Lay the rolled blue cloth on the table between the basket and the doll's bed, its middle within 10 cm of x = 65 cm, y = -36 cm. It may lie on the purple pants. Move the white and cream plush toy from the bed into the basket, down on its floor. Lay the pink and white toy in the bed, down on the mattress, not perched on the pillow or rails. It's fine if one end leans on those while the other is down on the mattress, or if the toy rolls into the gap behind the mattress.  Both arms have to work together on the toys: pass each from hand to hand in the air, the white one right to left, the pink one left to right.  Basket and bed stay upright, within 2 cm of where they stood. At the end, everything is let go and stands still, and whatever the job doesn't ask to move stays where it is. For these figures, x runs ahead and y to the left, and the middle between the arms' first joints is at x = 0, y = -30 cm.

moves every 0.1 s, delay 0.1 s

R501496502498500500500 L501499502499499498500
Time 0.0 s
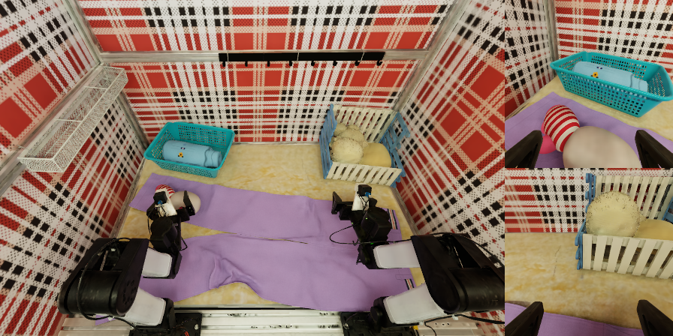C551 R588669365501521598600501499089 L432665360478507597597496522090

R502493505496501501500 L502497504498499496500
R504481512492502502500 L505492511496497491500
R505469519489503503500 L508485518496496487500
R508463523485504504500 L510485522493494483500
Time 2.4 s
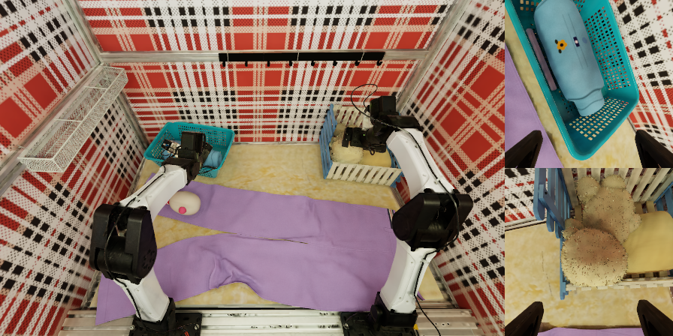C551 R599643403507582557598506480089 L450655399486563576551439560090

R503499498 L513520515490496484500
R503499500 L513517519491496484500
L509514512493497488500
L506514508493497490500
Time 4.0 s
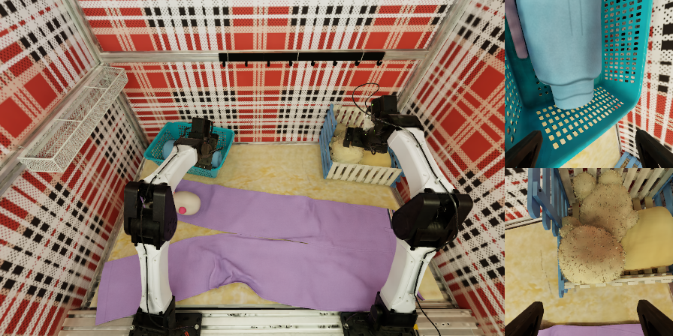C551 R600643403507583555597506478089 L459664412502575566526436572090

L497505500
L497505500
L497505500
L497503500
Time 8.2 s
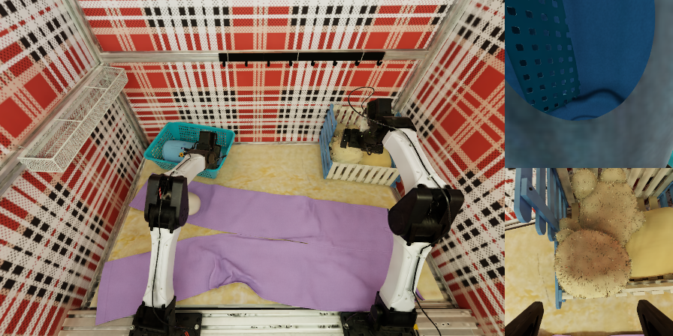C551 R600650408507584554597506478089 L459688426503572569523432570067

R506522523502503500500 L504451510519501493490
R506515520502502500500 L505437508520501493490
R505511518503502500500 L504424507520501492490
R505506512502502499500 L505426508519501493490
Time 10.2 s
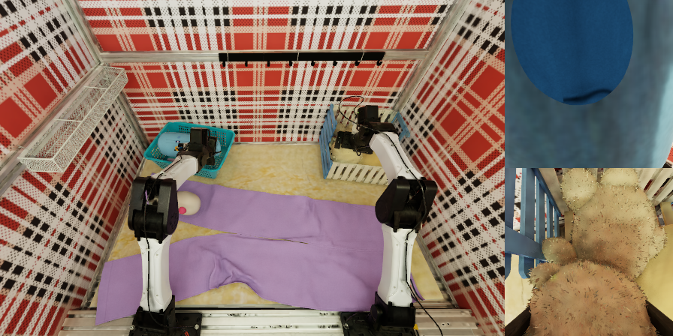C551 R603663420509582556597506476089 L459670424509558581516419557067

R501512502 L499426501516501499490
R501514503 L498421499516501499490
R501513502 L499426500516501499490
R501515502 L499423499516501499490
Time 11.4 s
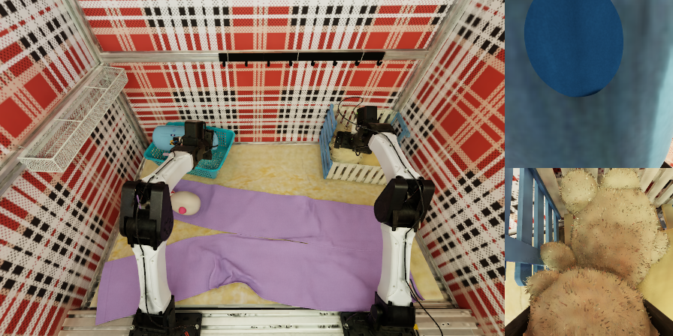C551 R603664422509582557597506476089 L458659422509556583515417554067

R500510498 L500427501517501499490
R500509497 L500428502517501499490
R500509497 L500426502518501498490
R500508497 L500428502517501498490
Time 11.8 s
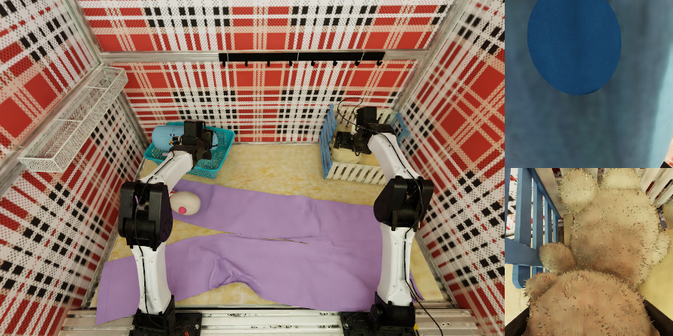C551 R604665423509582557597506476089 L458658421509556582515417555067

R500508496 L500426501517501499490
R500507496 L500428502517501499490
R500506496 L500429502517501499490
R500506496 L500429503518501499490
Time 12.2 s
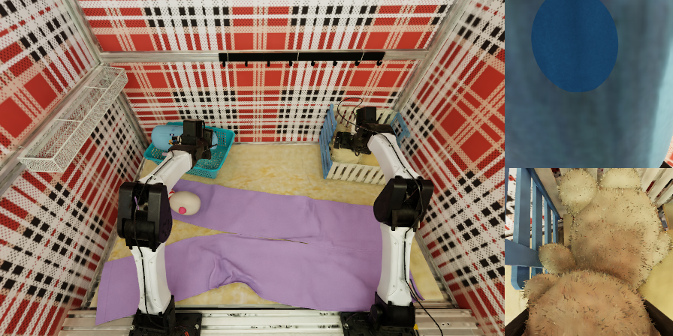C551 R604665423509582557597506475089 L458657420509556582514417555067

R500506496 L500426502518501499490
R500506496 L500426502518501499490
R500506496 L500427502518501499490
R500505496 L500428502517501499490
R500505497 L500430503517501499490
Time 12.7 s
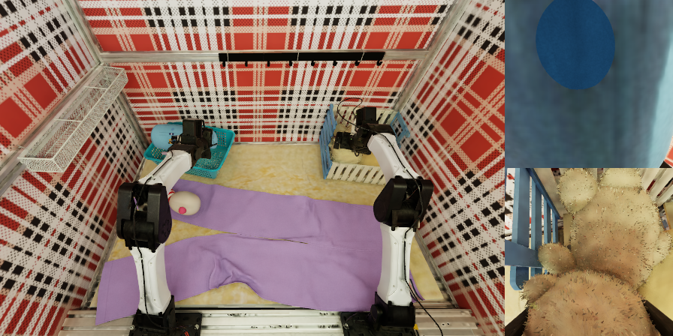C551 R604666423509582557597506476089 L458656420509555583514417554067

R500504497 L500431503517501499490
R500504497 L500430503517501499490
R500504497 L500433503517501499490
R500504497 L501443503515501499490
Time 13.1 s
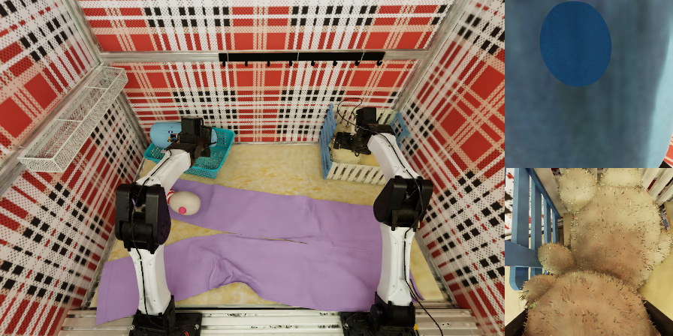C551 R603666423509582557597506476089 L457650420510552585514415551067

R500504497 L501463503510501500490
R500504497 L501487503505501501490
R500504497 L501508502
R500504497 L501517500496501501490
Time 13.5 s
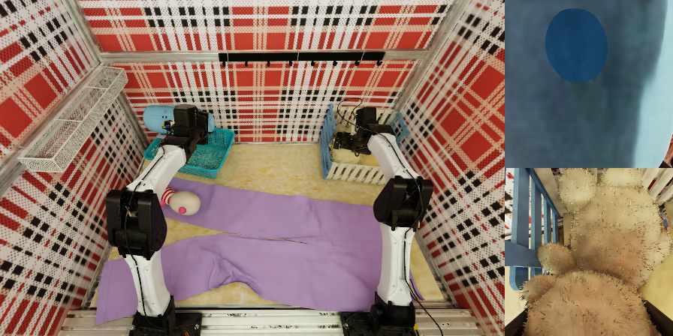C551 R603666423509582557597506476089 L457634421510539591513408538067

R500504497 L501518500496501501490
R500504497 L501517500496501501490
R500504497 L501517500496500501490
R500504497 L500516500496500501490
R500504497 L500515500497500501490
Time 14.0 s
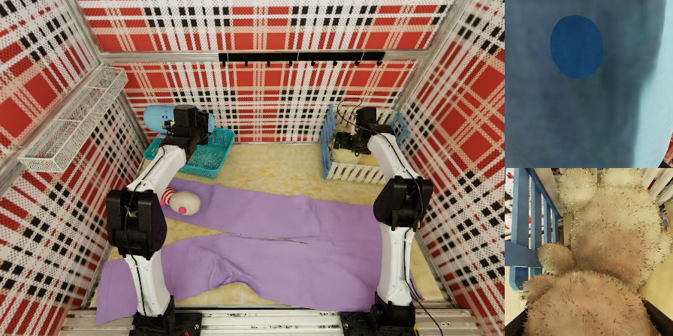C551 R603666423509582557597506476089 L458634421511540591513409538067

R500504497 L500513501497500500490
R500504497 L500511501
R500504497 L500506501
R500504497
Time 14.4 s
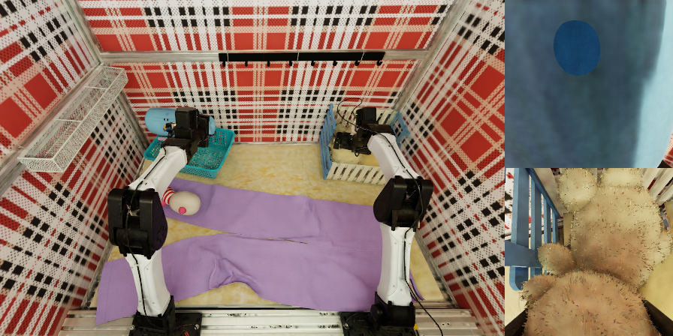C551 R603666423509582557597506476089 L458638421511542590514410541067

R500504497 L500498500
R500504497 L500498500
R500504497 L500498500
R500504497 L500498500
R500504497 L500497500
R500504497 L500498500
R500504497 L500497500
R500504497 L500497500
R500503497 L500497500
R500504497498500500460 L500497500
R500503497498500500460 L500497500
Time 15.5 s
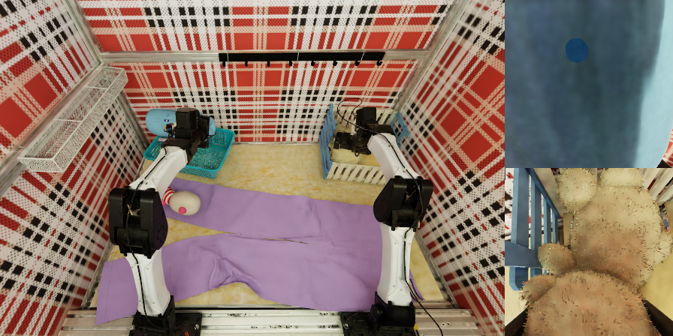C551 R603666423509582557597506476088 L458639421511543590514410541067

R500503497498500500460 L500497500
R500503497498500500460 L500497500
R500503497498500500460 L500497500
R500500497 L512497497501501500490
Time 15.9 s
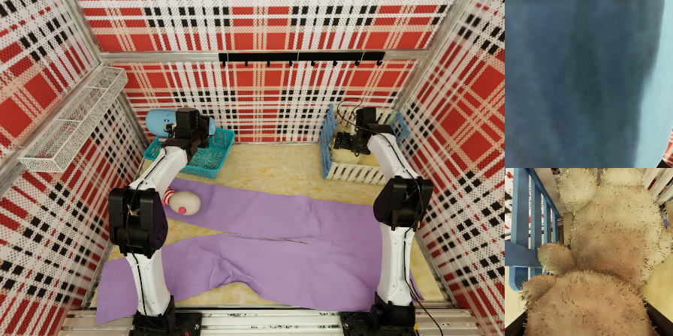C551 R603666423509582557597506476086 L458639421511543590514410541067

R500497497499500500490 L524497494501503500490
R501493498 L537498491501505501490
R501489498500500500490 L547498488501505501490
R501485499 L552499486500506501490
R501485498501500500490 L538497488501503501490
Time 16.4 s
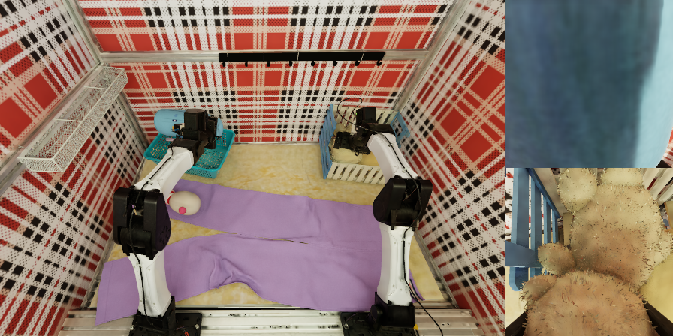C551 R603666423509582556597506475086 L468639419515543589516410541067

R501481499502500500490 L532497490501502501490
R501477499503500500490 L531498490
R501473499504500500490 L535499490501500501490
R501473499504500499490 L530499491
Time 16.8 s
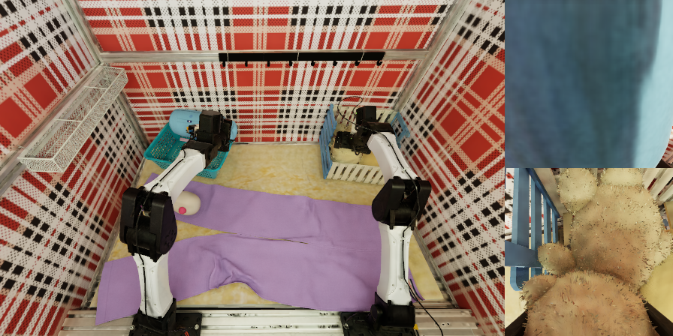C551 R604665423509583555597506475086 L480640417520544588518410540067

R501468500505500499490 L536500491500501501490
R501463500506500499490 L537501492500501501490
R502459501507500499490 L540502493500501502490
R502458501508500499490 L533503495
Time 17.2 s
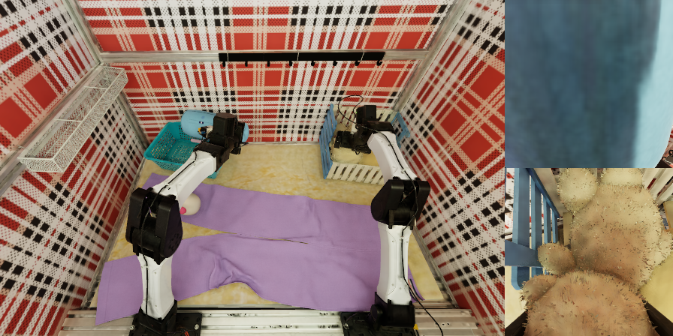C551 R604665423509583555597506475086 L492639413524543587519410539067

R502449501510500498490 L535506494499501502490
R502440501513500498490 L535508494499500502490
R502430501515500498490 L539508494499500502490
R503429501516500498490 L533508494
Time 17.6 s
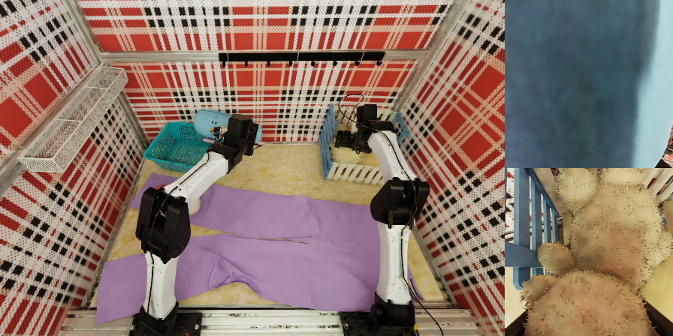C551 R604664422509584554597506475086 L504639411527543586521410538067

R503418501519500497490 L535508493499501502490
R502419501519500497490 L520506496
R503420501518500497490 L509505500499498503490
R502422501518500497490 L501505500499497503490
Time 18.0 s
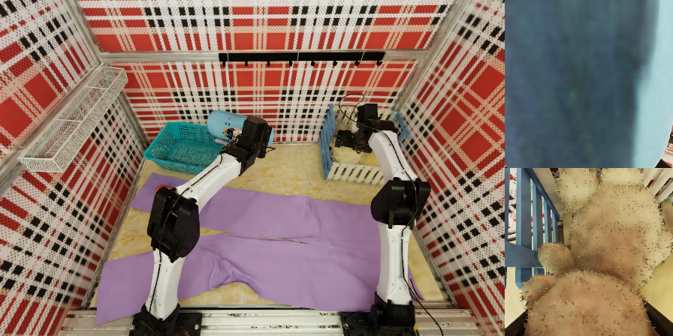C551 R604663422509583555597506475086 L515640409531543585522410537067

R503426502517500497490 L499505501499497503490
R503427502517500497490 L498505501499497503490
R502427502517500497490 L499505501499497502490
R503419502519500497490 L514506498499499502490
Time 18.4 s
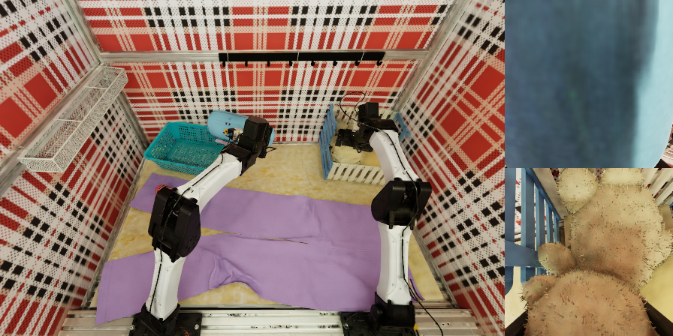C551 R604661422509582556597506475086 L515640409530543585522410538067

R502428502518500497490 L515505497
R502435501516500497490 L529505493499502501490
R502454502512500498490 L527504492
R502466503510499498490 L533504492499503501490
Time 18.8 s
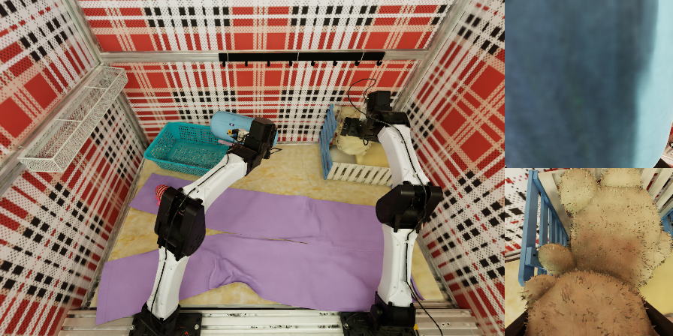C551 R604643421511575566597508475086 L520641408529544585523411538067

R501471503509499498490 L537505491499503501490
R501468502509499498490 L541506490499504501490
R501468502509499498490 L533507491498503501490
R501469502509499498490 L533512491497503502490
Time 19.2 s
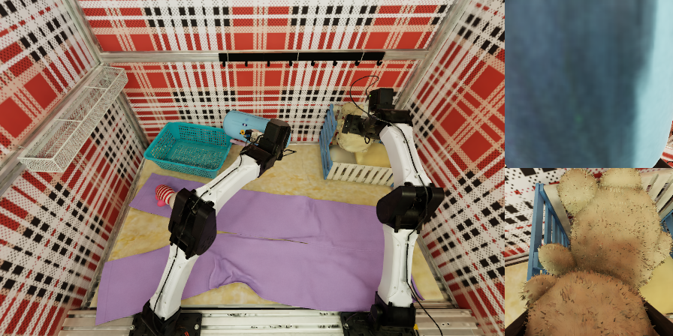C551 R604641421511573567597508475086 L532641406533543584525410537067

R501471502509499498490 L532516493497503502490
R501472502509499498490 L534520494497503503490
R501474503508499498490 L532531495496503504490
R501477503507499499490 L529540496495504504490
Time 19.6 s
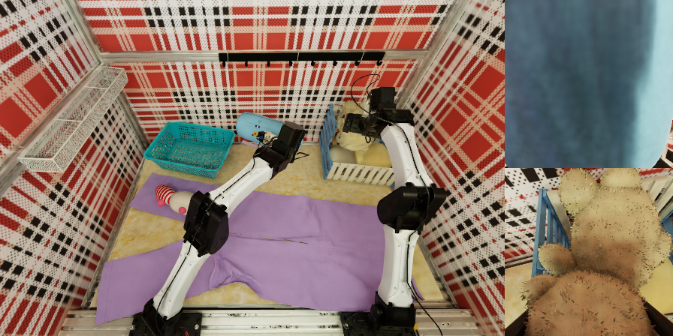C551 R604638421511572569597508476086 L543644405536544582526410536067

R501482503506500499490 L525546498494504505490
R501486503505500499490 L515537499494502504490
R500489502504500499490 L510536501495502503490
R500495501 L507536500496502503490
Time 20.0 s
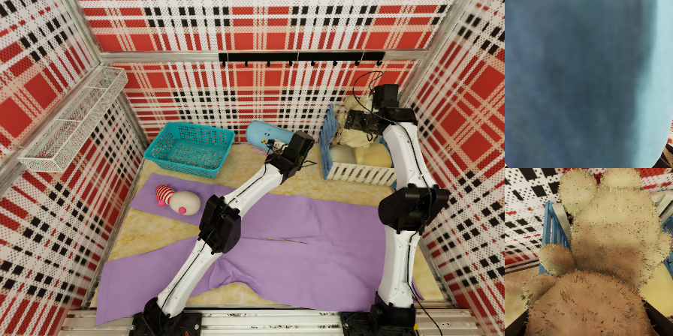C551 R605634422512568572597508476086 L551657405536549579531413539067

R499502500 L509540501496502502490
R499508500 L509534501497502501490
R499510500497500501490 L509538501497502501490
R499508500 L508535501498502501490
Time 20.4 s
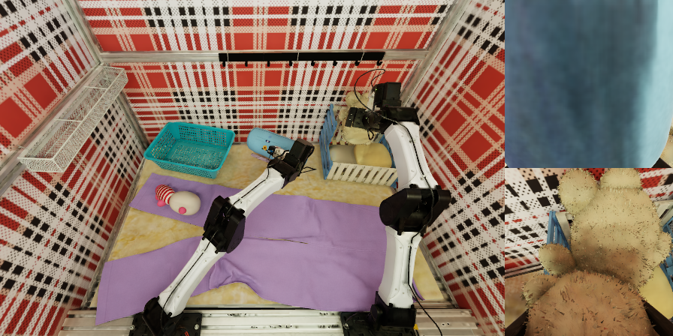C551 R605631422512566574597508477086 L552668406535553577534416543067

R499507500 L508529502499502500490
R499507500 L508527501
R499506500 L507523500499502500490
R499505500 L506519500
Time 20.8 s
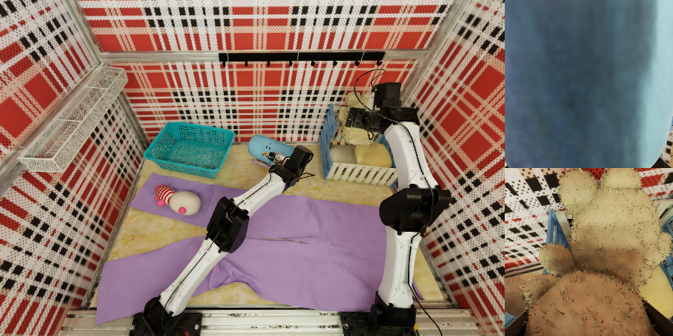C551 R605631422512566574597508477086 L553678407534555576535418544067

R499506501 L505516499499502499490
R499508502 L505513499
R499509502 L505514498498502499490
R499508501 L504517498
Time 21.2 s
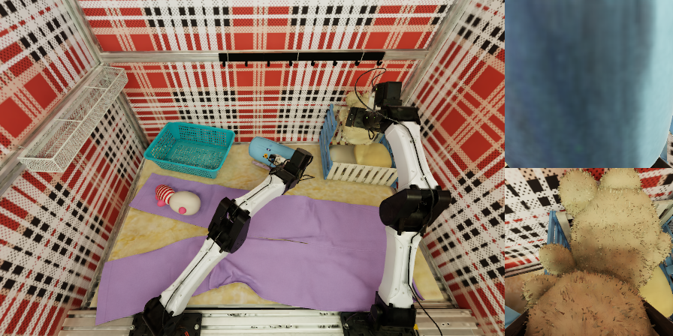C551 R605631422512566574597508477086 L553681407534555576535417544067

R499504501 L503520497497501501490
L503518498
L503511498
L503508498
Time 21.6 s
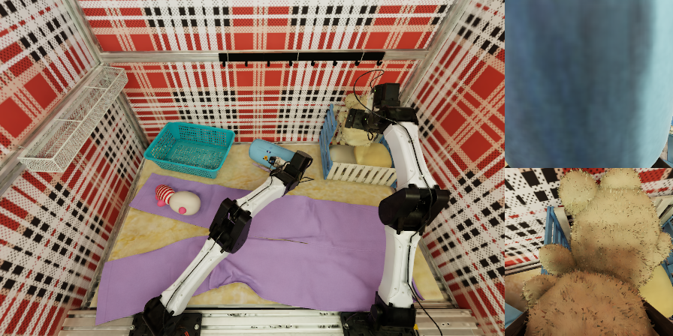C551 R605633422512567573597508477086 L553684407533556576536418545067

L503508497
L503508497
L503508497
L503508497
L503508497
L502508497
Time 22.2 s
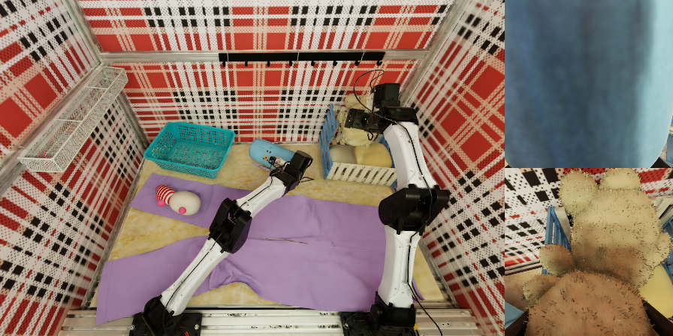C551 R605633422512567573597508477086 L553684407534556576536418545067

L502508497
L502508497
L502508497
L501507497
L501507497
L501507497
L501507497
L501506497
L500506497
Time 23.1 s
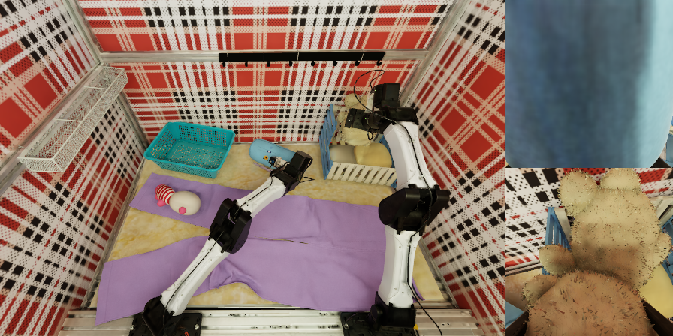C551 R605633422512567573597508477086 L554685408534556576536418544067

L500506497
L500506497
L500506497
L500505497
L500505498
L500504498
L500504498
L500504498
L499504498
L499504498498500500515
L499503498498500500515
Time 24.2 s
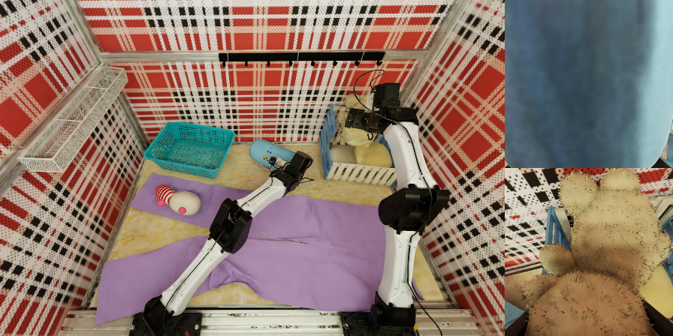C551 R605633422512567573597508477085 L554685407534556576536418544067

L499503499499500500513
L497499502
L495498504
L494495506
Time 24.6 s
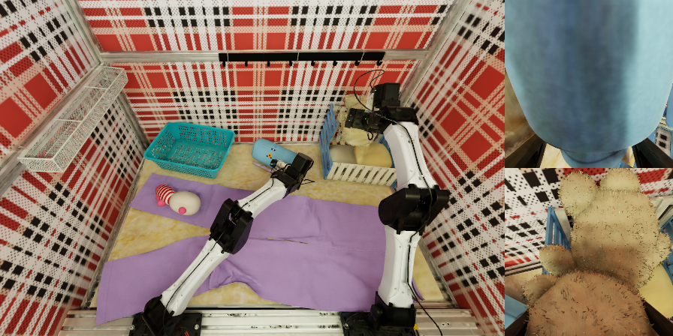C551 R605633422512567573597508477085 L555688405536558573536419547080

L492487499
L489482491
R500499496 L484471481502500503500
R499499492 L481462475502501504500
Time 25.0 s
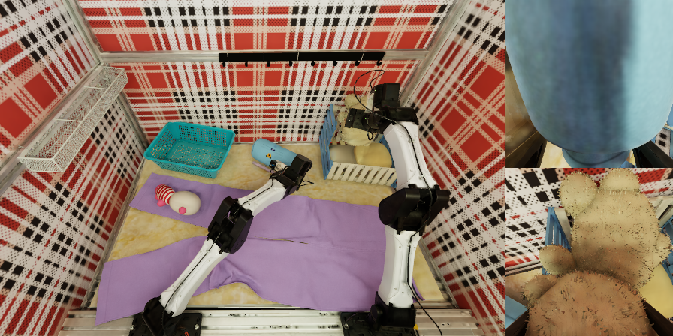C551 R605633422512567573597508477085 L554688403536558573536419546080

R499499490 L483455475504502503500
R497486476503500499490 L487448480508506504500
R496470465508500499490 L489443485511509504500
R496459459511500499490 L490442489512511505500
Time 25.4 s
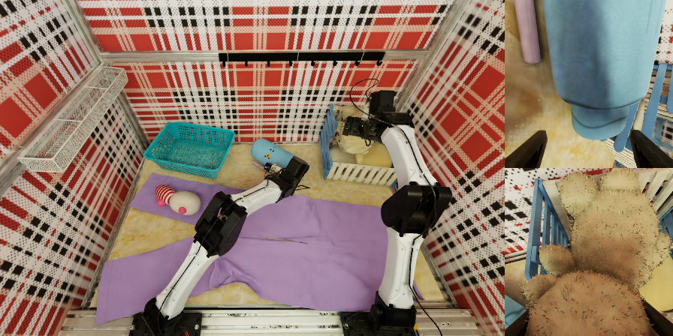C551 R604642418511574567597507476085 L547683395534561571542422547080

R497451460515500498490 L490444490512512506500
R496455463515500498490 L491446490511514507500
R495468460512500498490 L490449489511514508500
R496478472508500499490 L492458492509512506500
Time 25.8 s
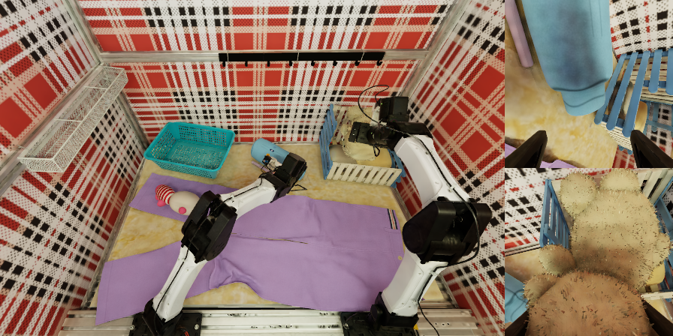C551 R603634403512569571597508476085 L544672390538559571553423535080

R495481471507500499490 L488460493509512506500
R493481468508500498490 L485461493509512507500
R492483457507500498490 L481459492509513509500
R493480467507500498490 L485461496508510506500
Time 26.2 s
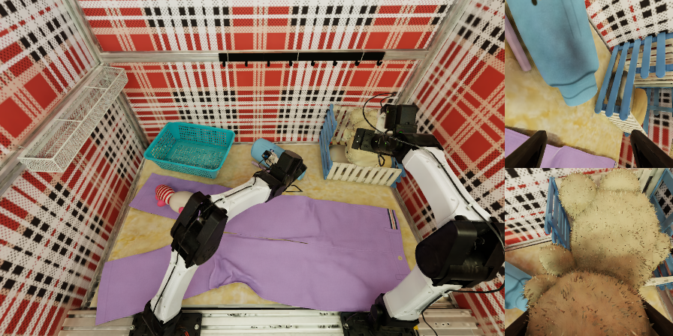C551 R602632393512567573597508477085 L542666387542558570562425525080

R487478476508496498490 L477461496509513507500
R480485482506492498490 L467466496509515510500
R480495484503491498490 L467473497508514510500
R472498489502486498490 L465469500510515510500
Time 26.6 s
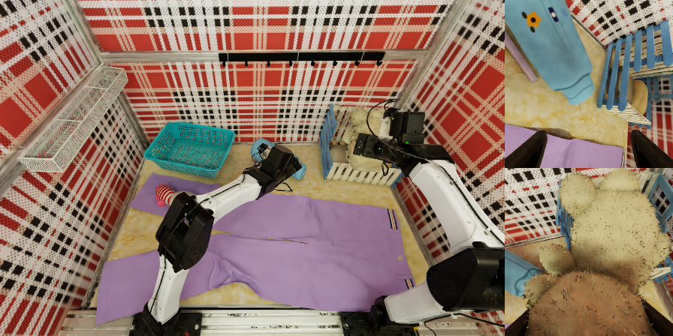C551 R598628385510564576598509480085 L535659386545558568570430513080

R466498494502481498490 L465469498511517510500
R467498496502482498490 L469474495509516510500
R463498497502479498490 L465471496510517510500
R461499498502477497490 L464470496511519511500
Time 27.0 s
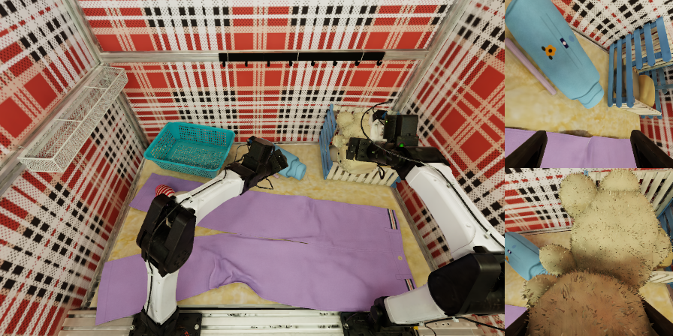C551 R590629384499565576599508494085 L524655387548558566577436500080

R465500498502480497490 L469474494509517510500
R462502499501478497490 L466473494510518511500
R460504500501477497490 L465474493510520511500
R465504501501479498490 L469477492509518510500
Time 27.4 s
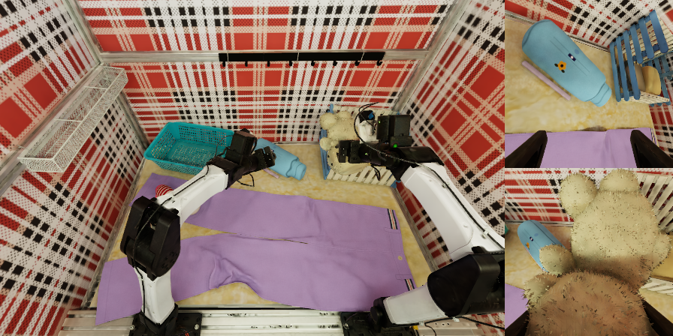C551 R579629383486565575599507512085 L513650388551558563582445484080

R462503501501478498490 L465476492509518511500
R460500500501477498490 L465475490510520512500
R464498499501479498490 L471476490509518510500
R462504497499478498490 L467471492510518510500
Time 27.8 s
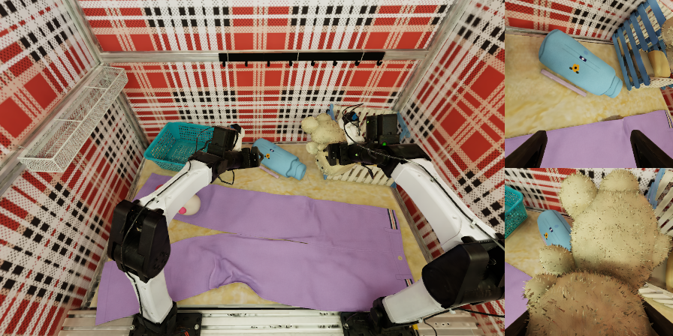C551 R569632384474566570595506530085 L501648388553561559584456469080

R461509495497477497490 L466466492512520510500
R466510495497479497490 L471464493512518508500
R461513493496477497490 L470464493513520509505
R458514492495475497490 L472465492513522511505
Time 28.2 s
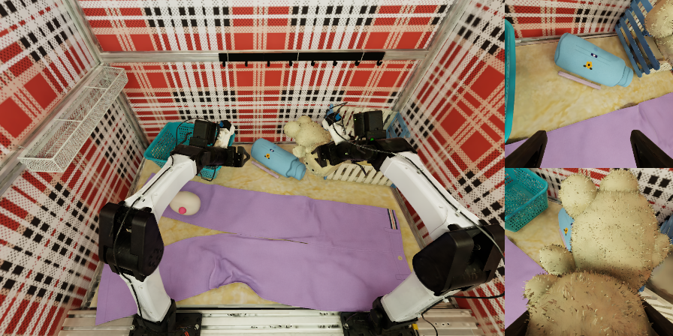C551 R559635385463569562588505547085 L490646388555563555583467456081

R466509492497479497490 L481470492511519509500
R463512491496478498490 L493478495510519510500
R465513489495478497490 L505490495508519511500
R468510491496480498490 L507494497506517509500
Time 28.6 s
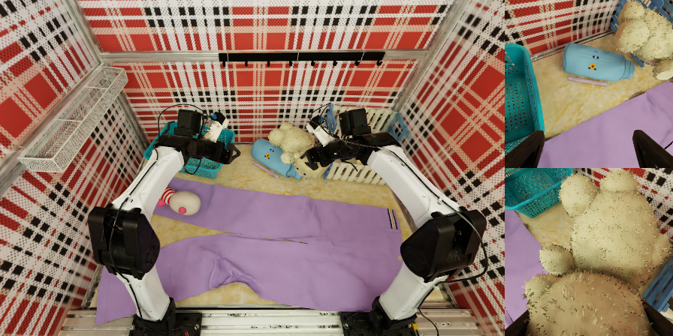C551 R549639385455572552578504562085 L483638388556563553578481440085

R469511489496480498490 L509497498505516508500
R473511487495482499490 L510498497505515507500
R475508488496483499490 L511495498505514507500
R477508488496485500490 L511494497505512505500
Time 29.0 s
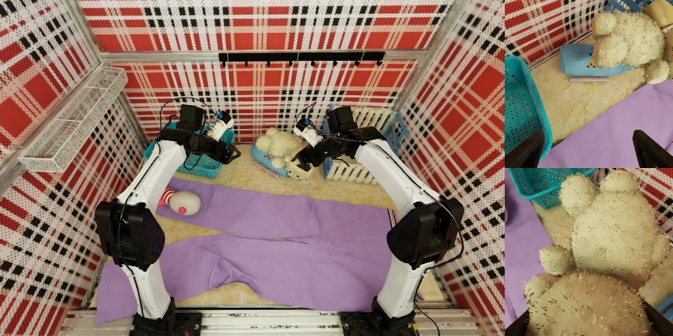C551 R541642386450575543568504573085 L484639390557566549571491430085

R480507487496487500490 L510494498504510504500
R485505488496489500490 L508495497503508503500
R486504489496490500490 L507495498502507502500
R486504489496490500490 L506495498502507502500
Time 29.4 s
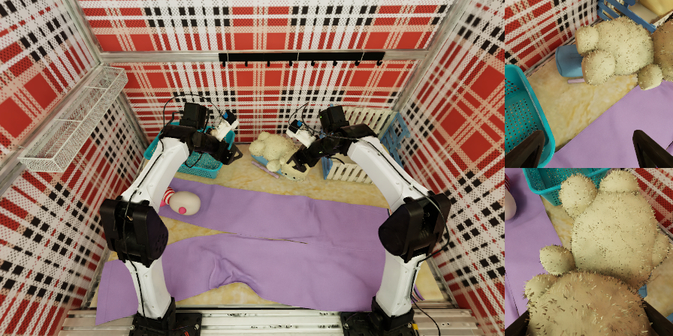C551 R537643385447576537562505578085 L486638390557568547566496425085

R485506488496490501490 L507494499503507502500
R484507487496490501490 L507494499503507503500
R487506487496491501490 L507494498502506502500
R489503489497492501490 L505494498502505501500
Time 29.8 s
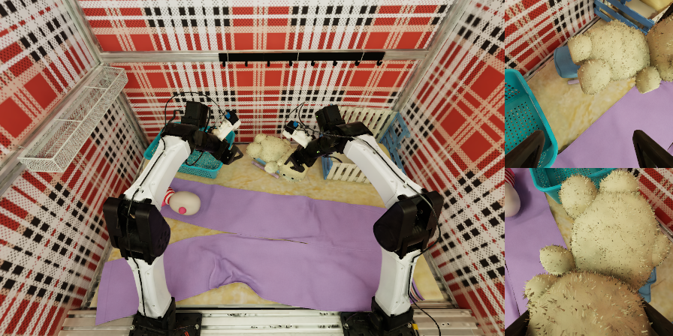C551 R534645385446577534558505581085 L487638390557568545563499422085

R492501489497494501490 L504495497501503500500
R493500489497495502490 L503495497
R493501489497495502490 L503495498
R493501489497495502490 L503495498
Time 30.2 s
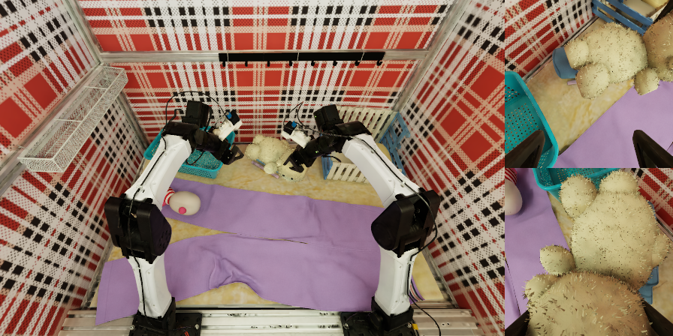C551 R534645385446578532557505582085 L488638390557569545561500421085

R494501490498496501490 L503495499
R495501493498497501490 L503497499
R498501496 L502499499
R500501498
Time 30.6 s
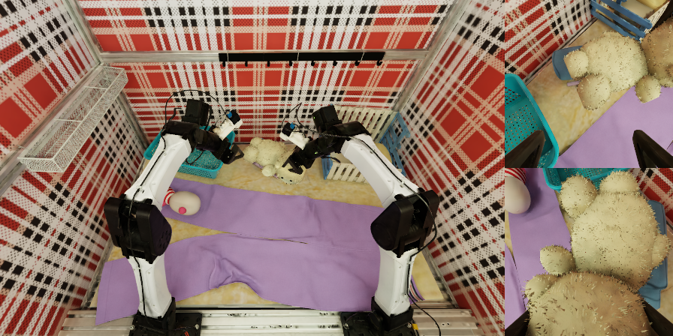C551 R532645383444578529553508584085 L488637390558568545560501420085

hold
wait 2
L508512505
L517523510
L519526511
